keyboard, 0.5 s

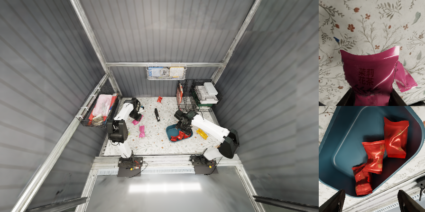R 195 739 319, 0 100 2, 81 1 -58, 74. L -218 766 453, 3 100 1, 85 -3 -53, 43. Camera 882, 0 78 63, 100 0 0

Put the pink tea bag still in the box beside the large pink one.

R> d1 w1 L> a19 f67 w3 q3 x10
